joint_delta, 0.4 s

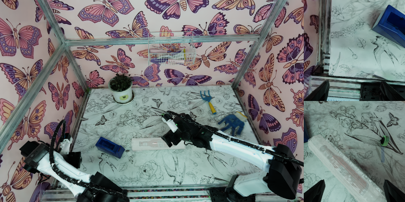R joints 49 82 57 -22 4 3, 270 -16 158, 50 47 -73, 68 -73 0, 89. L joints 62 62 58 -76 15 55, 129 446 166, 33 3 -94, 8 -100 0, 79. Camera -121 65 889, 64 0 -77, -2 -100 -2

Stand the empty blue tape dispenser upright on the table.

R432410452470481483501 L500500500500500500501
